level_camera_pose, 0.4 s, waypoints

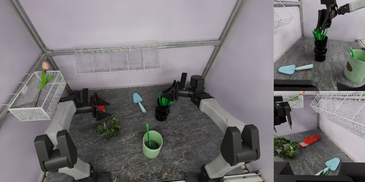R 152 619 506, -92 19 34, 35 1 94, 28. L -173 636 413, 95 18 26, 27 -2 -96, 74. Camera 858, -1 75 66, 100 2 0
R538655377408519534535501594028 L457659353595518526527498404074

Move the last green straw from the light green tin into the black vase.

R547638372408519534535501594029 L457659353595518526526498404074
